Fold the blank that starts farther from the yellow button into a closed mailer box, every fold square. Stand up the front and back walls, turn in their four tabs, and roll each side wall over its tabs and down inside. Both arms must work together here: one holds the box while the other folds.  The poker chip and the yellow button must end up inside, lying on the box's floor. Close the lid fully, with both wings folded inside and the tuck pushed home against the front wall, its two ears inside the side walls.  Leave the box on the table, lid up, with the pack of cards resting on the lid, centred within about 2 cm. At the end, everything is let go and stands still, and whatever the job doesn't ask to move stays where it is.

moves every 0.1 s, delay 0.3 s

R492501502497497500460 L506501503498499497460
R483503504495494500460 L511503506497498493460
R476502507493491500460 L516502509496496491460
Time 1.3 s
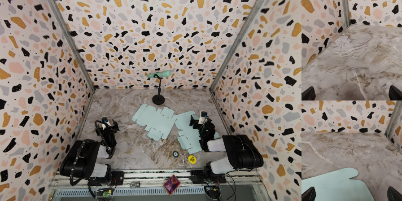C549 R593691379507522597600493495083 L425694364455524586589508544083

R472497511494489500460 L515498510497494489460
R472495512495488500460 L513500508496493488460
R471497511494488500476 L511503506495492488476
R470499510493488501493 L512504505494492488493
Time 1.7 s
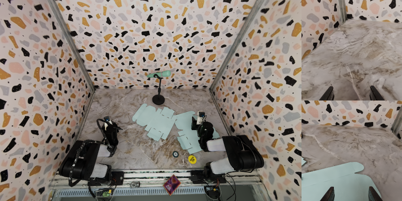C549 R587693380500530595600493503015 L431695367458532585590503544016

R470498510493488501500 L513504506494492489500
R470498510493488501500 L513505505494492489500
R470499509492488500500 L512507505493492489500
R470500509492488500500 L512509504492492489500
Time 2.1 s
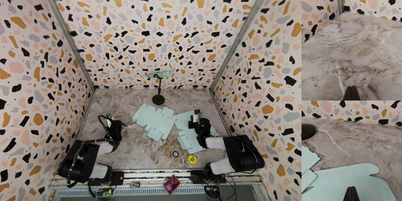C549 R579694382489537592599494514000 L436696370458541581588495548000

R470502509491488500500 L512508504492492490500
R470505508490488500500 L513507504492492490500
R470505507490487500500 L514507504492492490500
R470504507491487501500 L514507504493492489500
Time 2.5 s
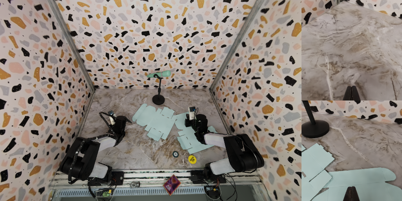C549 R572694385481543588597495524000 L441697373460549577585489552000

R470503507491487501500 L515508503493493489500
R462504509489485501500 L520509505491493487500
R455504510487482500500 L525510508489492484500
R461503507489484500500 L522508507491493486500
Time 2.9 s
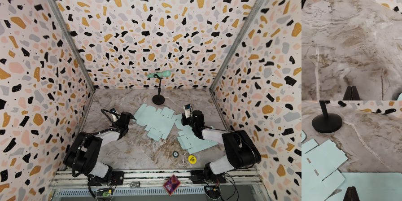C549 R564696387471551581594498534000 L446698375461558572580483558000

R461505505488484500500 L523510504490493485500
R460508504486483500500 L524513502488493484500
R464507504487485500500 L521510503489494486500
R468505502489486501500 L519509502490494488500
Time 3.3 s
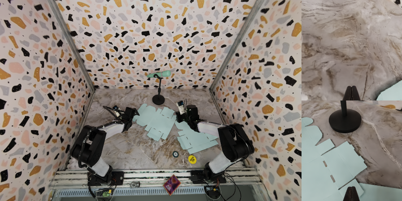C549 R553697390461559571588502548000 L453700380466568565573476564000

R473505498489487501500 L517508499491495489500
R471505500489487501500 L518509501491495489500
R469504502489486501500 L519508502491495489500
R468504501490486501500 L519507502491495489500
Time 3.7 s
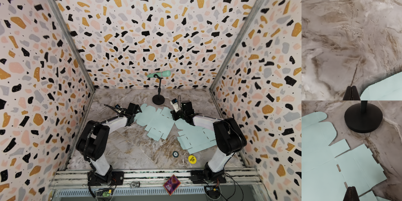C549 R544699393453566558581507558000 L459702383473577558566471569000

R469504500489486501500 L519507502491495489500
R470505498489486501500 L519507501491496489500
R470504498489486501500 L519507501491496490500
R470505497489486501500 L519508501490496490500
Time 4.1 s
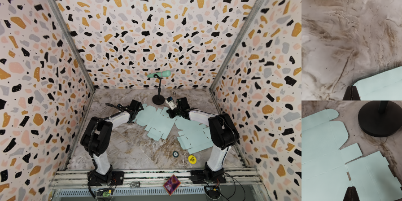C549 R534701396446571546573513567000 L466703386481583552558467574000

R470505497488486501500 L519507502490495489500
R470505496488486500500 L520507501490495489500
R471505495487486500500 L519507501491495489500
R472506494487486500500 L513506497492497493500
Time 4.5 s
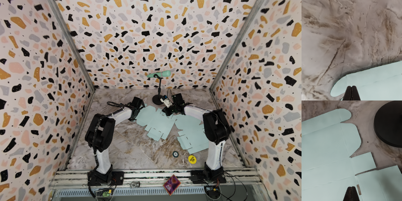C549 R527702398442573535567518572000 L471704388488588547553466578000

R472506493487486501500 L507506495494498496500
R473507491486486501500 L503504493495499499500
R473507490486487500500 L501503495496499500500
R481505488488490500500 L501502495497499500500
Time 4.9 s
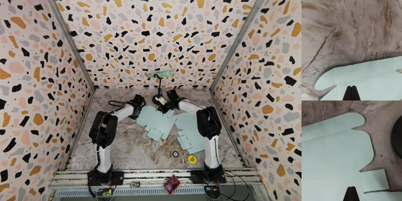C549 R517703402439576522557524579000 L475706390494591542547465581000

R484505486488491500500 L501502496497499500500
R486504486488491501500 L501502497
R489503490491492501500 L501501498
R488504489491492501500
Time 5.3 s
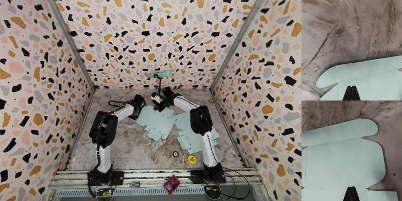C549 R512704402438578512551528581000 L475706389495591540546466582000

R489504486490493501500
R486503489491493501500
R490503487491494501500
R491503487491494501500
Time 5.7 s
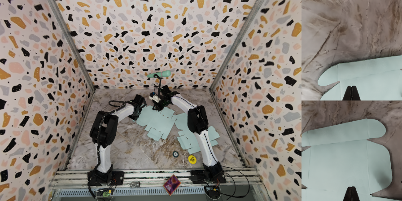C549 R509705404438578506547531582000 L476706388494592539546468583000

R491503487491494501500
R489503489491494501500
R489503487491494501500
R493504484491495501500
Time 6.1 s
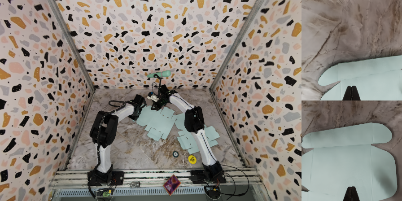C549 R506705405438578502544533583000 L476706388494592539546468583000

R497504482491495500500
R498503484492496501500
R497502487494497501500
R498502487494497501500
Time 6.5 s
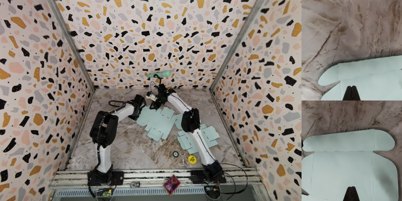C549 R504705404438578498542535583000 L476706388494592539546468583000

R498502489495498501500
R498502492496498501500
R498502496
R499501499
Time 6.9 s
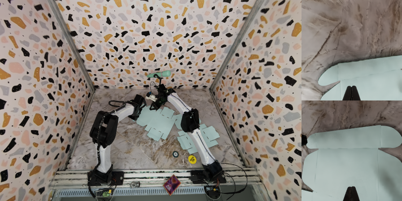C549 R504705402438578494541539583000 L476706388494592539546468583000

hold
R500497502
R500497502
R500498502
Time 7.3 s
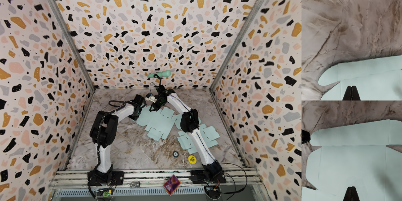C549 R504706400437578491539541582000 L476706388494592539546468583000

R500498502
R500498502
R500498502
R500498502
R500498502
R500498502
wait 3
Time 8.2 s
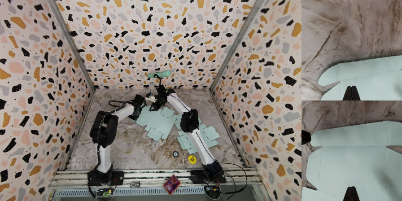C549 R503706401437577491539541582000 L476706388494592539546468583000

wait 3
R500505500501501500500 L500503504
R500508500502501501500 L500506508500501500500
R500509500503501502500 L500509512
R498496505507501504500 L499512512
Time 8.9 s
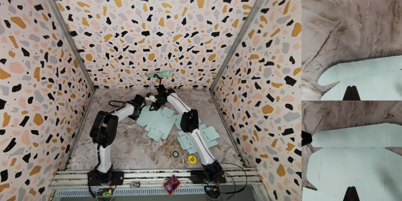C549 R503706401437577492539540583000 L476706389494592539546468583000

R496486509510501506500 L499515508
R496486510509501505500 L498516504
R497488507506501504500 L497512502
R497491505504501503500 L495513500
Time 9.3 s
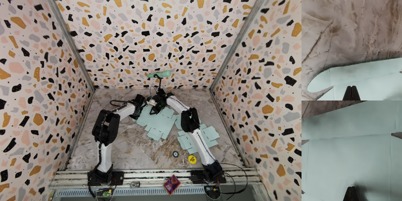C549 R504715399437577491539542582000 L477709392495592539546468583000

R498495502503501502500 L495516498
R499495501 L494517496498501502500
R501497499 L493518493497501502500
R503499498 L492516491497501502500
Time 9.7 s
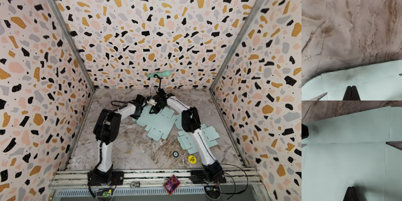C549 R503715401435576494538539584000 L478711394496591541546465582000

R504500497 L492514491497501502500
R504503497 L492514491497501501500
R505505495 L493513491
R505506495 L493512491
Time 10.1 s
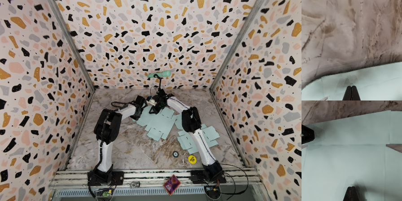C549 R503715401434575495537538585000 L478714393495591540546466582000

R505506495 L493510493
R505506495498501498500 L494507494
R505506495498501497500 L494506495
R505506495498501497500 L493506494
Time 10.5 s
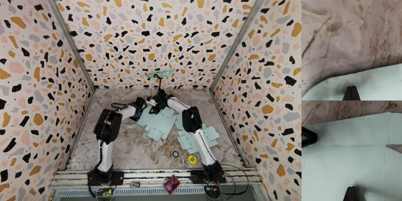C549 R503715401433574496536538585000 L477715392495592540546466582000

R505506495498501497500 L493507494
R506506495497501497500 L494505494
R505506495497501497500 L494504495
R505506495497501497500 L494504495
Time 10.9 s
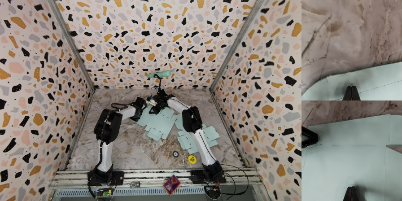C549 R503715401433574497536537585000 L477716392496591540546466582000

R505506495497501497500 L495504495
R504505496497501497500 L494504495
R504505497497501497500 L494504495
R504505497497501497500 L494504495
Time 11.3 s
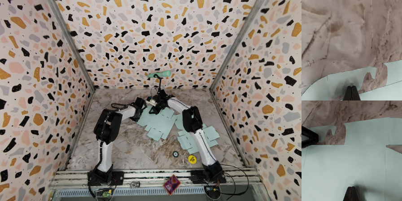C549 R503715401432574497536537586000 L477716392496591540547466582000

R504505497498501497500 L496492492495500502500
R504505497498501497500 L497480490491501501500
R504505497498501497500 L504480476485502499540
R504505497498501497500 L511481466483503496540
R504505497498501497500 L513488461483503496536
R504505497498501497500 L515490456482502495511
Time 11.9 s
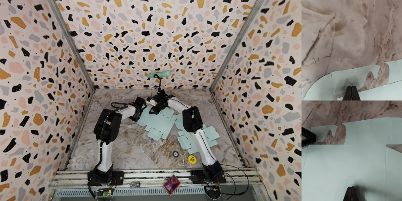C549 R503715401433574497536537586000 L477713390496594535548471583014

R504505497498501497500 L519485460484502494506
R504505497498501497500 L520482464487502493500
R504505497498501497500 L517480472490501494500
R504505497498501497500 L511487482494500496500
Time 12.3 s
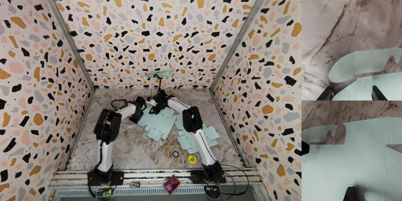C549 R503715401433574497536537586000 L480715379500599517550485586049

R504505497498501497500 L508493490497499497500
R504505497498501497500 L506497495
R505505497498501497500 L505500496
R505505497498501497500 L504502495
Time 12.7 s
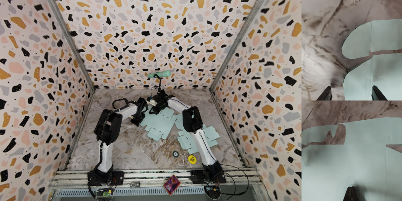C549 R503715401433574497536537586000 L483714374504599510551490586049

R504505497498501497500 L504505495
R504505497498501497500 L504506496
R504505497498501498500 L504508496
R504505498498501498500 L504508496
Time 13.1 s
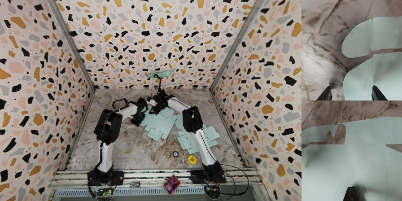C549 R503715401433574497536537586000 L484715374505599510551489586049

R503505498498501498500 L503508495
R502505498498501498500 L503507494497499501500
R502505499 L503506494497498501500
R502505499 L503505494497498501500
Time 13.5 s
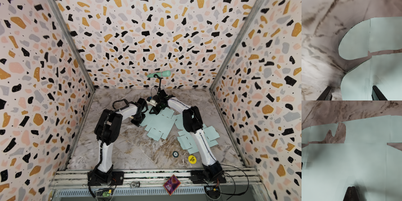C549 R503715400433574497537537585000 L484716375506599511550487585049

R503505499 L502504494
R502505499 L502504494
R502505499 L502504494
R502505499 L502504494
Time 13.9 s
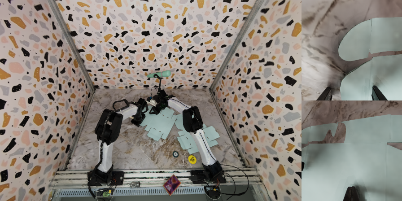C549 R503715400433574497537537585000 L484716375505599511549488586049

R502505499 L508504502
R502505499 L513504510
R502505499 L519503517498499500500
R502505499 L520503521
R502505499 L514502514
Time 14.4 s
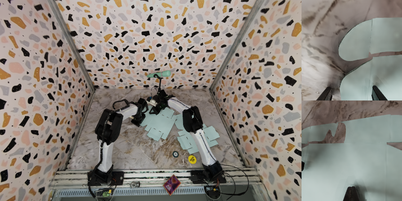C549 R503715400433574497537537585000 L486716377505599510549489586050

R502505499 L514501515
R502505499 L514496515504499497500
R502505499 L514492515505499497500
R502505499 L515487516506499496500
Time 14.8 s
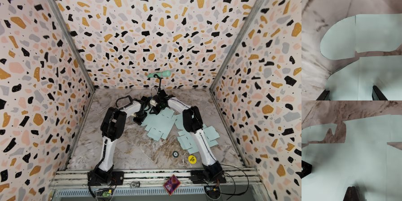C549 R503715400433574497537537585000 L487716378502600504549496587050

R502505499 L515482516506499496500
R502505499 L516477518509499496500
R502505499 L516474520512499497500
R502505498 L516477520516499495500
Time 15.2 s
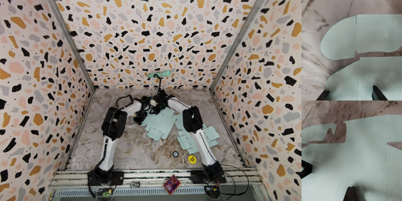C549 R503715400433574497537537585000 L487716378501600503548497588050

R502505498 L517477521519499494500
R502505499 L517476522521499492500
R502505499 L518473524523499490500
R502505499 L517474524525499492490
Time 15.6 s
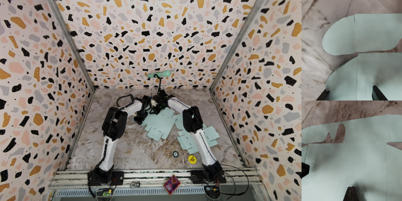C549 R503715400433574497537537585000 L487715378498600507548495588050

R502505499 L517475524528498494490
R501505499 L519474527523498496494
R502505499 L520473531518498496500
R501505499 L519473531515498494500
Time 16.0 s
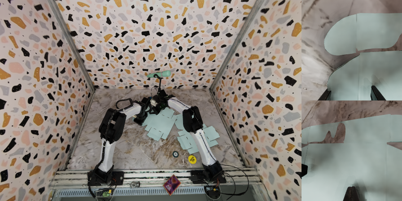C549 R503715400433574497537537585000 L487716377498598517548486587041

R501505499 L519474531514499493500
R501505498 L516480525511499496493
R501505499 L514483522508499499493
R501505499 L513485520506499500495
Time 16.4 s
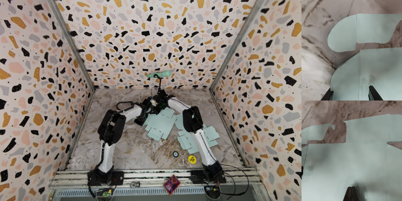C549 R504715401434575497538537585000 L487714377496598520548485587041

R501505499 L512490519504499502495
R501505499 L505496510499499506495
R501505499 L497502501493498510500
R501505499 L494502496493498509500
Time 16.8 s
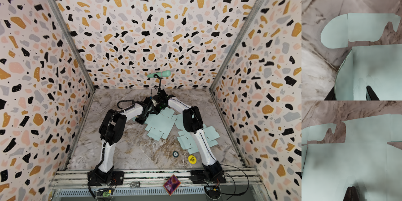C549 R504715401434575497538537585000 L490712381496597522548482586033

R500504498 L493500494493499510495
R501505498 L493497494493499510495
R501505499 L494497496492499510500
R501504499 L493498495490499511500
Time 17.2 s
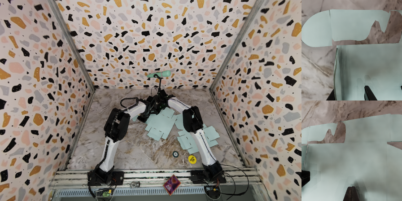C549 R504715401434575497538537585000 L491714382491598517548489587029

R501505498 L492498493489500510500
R501505498 L491497493490500510500
R501505499 L491496492490500510500
R501505499 L491496492489500510500
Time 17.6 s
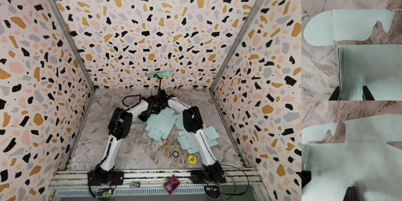C549 R504715401434575497538537585000 L492714383484598508548500588026

R501505499 L492496492491500508474
R501504499 L491496491494500507474
R501504499 L493496493497500505490
R500505499 L498500502
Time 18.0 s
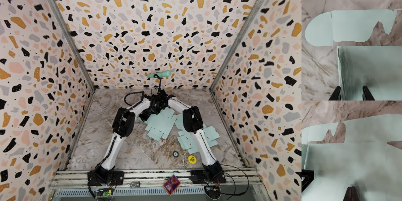C549 R504715400434575497538537585000 L491714381478598499548512587006

R500505499 L498499502
R501505499 L498500502
R501505500 L498499502
R501504500 L498499502
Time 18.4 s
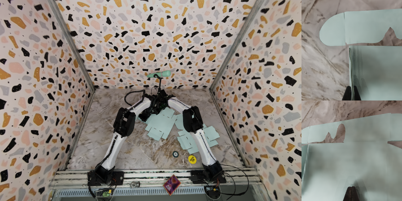C549 R504715400434575497538537585000 L490713380477597497548514587001

R500505499 L498500502
R500504499 L498500502
R501504499 L498500502
R501505500 L498500502
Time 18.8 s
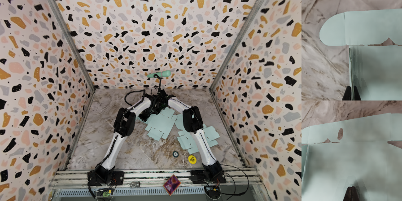C549 R504715400434575497538537585000 L490713380477597497548514587001

R501505499 L498500502
R500505499 L498500502
R501505499 L498500502
R501505499 L498500502
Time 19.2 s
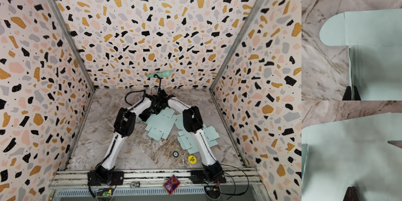C549 R504715400434575497538537585000 L490713380476597497548514587001

R501505500
R501505499
R501505499
R506492502
R511479505
R523472506
R530465512503499502500
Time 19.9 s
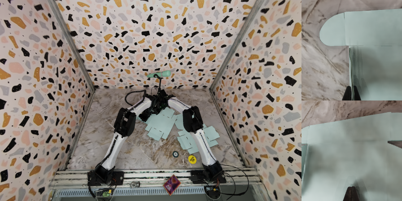C549 R504715400434575496538537585000 L490713380475597498548514587001

R526465516506499505500 L501501498
R526459514509498507500 L502499497
R525452510512497509500 L502497497
R526448505513496509500 L502496497
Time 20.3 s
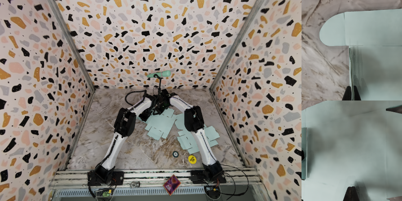C549 R515715398440580489544544579000 L490713381474597499547513587001

R515450505514500509500 L498496497498504498500
R502456506514504508500 L494496496498507498500
R492464505513506507500 L490496496498510498500
R487467509513509507500 L486496495498512499500
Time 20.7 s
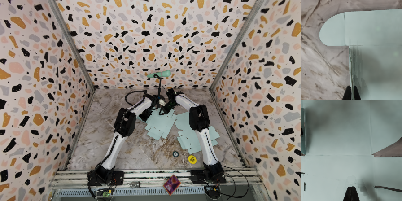C549 R526711395441580488545544578000 L490713381474597500547513587001

R485467511514510506500 L484496495497513499500
R484466512514511506500 L482495495496514500500
R484464513515511506500 L481495494496514501500
R485464514515512506500 L481495494496514501500
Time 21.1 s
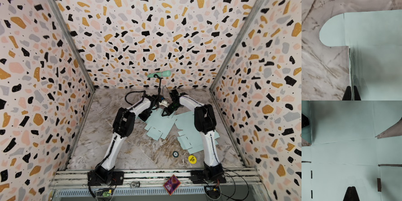C549 R529710389443582492553544573000 L489713382476597504554510584001

R485464510514516505500 L480495494496517501500
R485464506513519504500 L478495494496521501500
R485463503513522503500 L478494495496523501500
R484462503514524503500 L479494495496525500500
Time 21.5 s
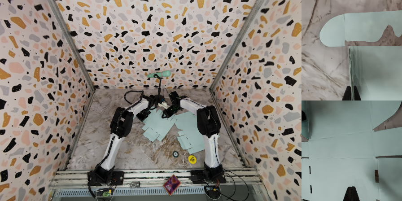C549 R529709384448586500565540564000 L485713382476597507565511575001

R484462505514525504500 L483494496497525500500
R485463506514526504500 L486494497497526499500
R485464506513526504500 L490494498498526499500
R485465505513526504500 L493494498498526499500
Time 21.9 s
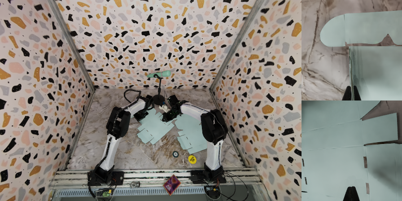C549 R529707376456590509579533551000 L480713382476597510577513563001

R485468500514513503540 L496494499498526499500
R485471495515500502540 L498494499498527499500
R485473492515489501535 L501494498498527498500
R485475487514484500511 L505494499498527496500
